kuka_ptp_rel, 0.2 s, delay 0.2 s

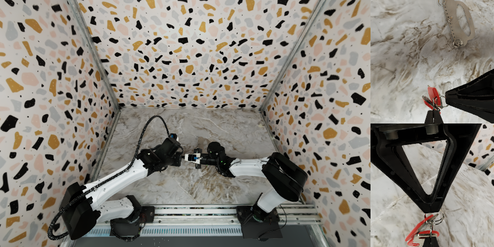R joints 46 93 37 38 -29 -37, 241 60 141, 23 93 -29, 89 -8 45, 2. L joints -46 66 50 -36 -7 -32, 233 98 163, 51 -35 -78, -26 -93 25, 2. Camera -144 77 874, 64 -3 -76, -1 -100 3

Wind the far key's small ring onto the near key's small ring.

R: PTP_REL {A1 0.15, A2 -0.04, A3 -0.25, A4 0.40, A5 0.18, A6 4.56}
R: GRIP(0.0)
L: PTP_REL {A1 -2.59, A2 -2.40, A3 -4.91, A4 6.49, A5 -4.83, A6 -0.50}
L: GRIP(0.0)
